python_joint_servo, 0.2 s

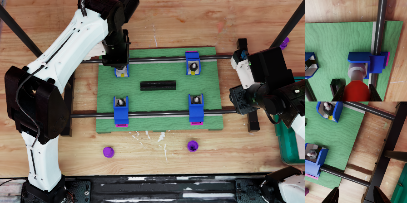R joints 21 67 52 -53 0 0, 248 -215 133, 36 13 -92, 34 -94 0, 49. L joints -28 122 111 -79 0 -117, 367 118 109, 0 0 -100, 100 0 0, 30. Camera -7 3 846, 32 3 -95, -1 -100 -3
right.servo_j([0.365, 1.169, 0.914, -0.921, 0.000, 0.000])
right.gripper.move(0.049)
left.servo_j([-0.485, 2.136, 1.938, -1.375, -0.001, -2.035])
left.gripper.move(0.030)

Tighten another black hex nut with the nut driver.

left.servo_j([-0.481, 2.132, 1.924, -1.365, -0.002, -1.896])
left.gripper.move(0.018)
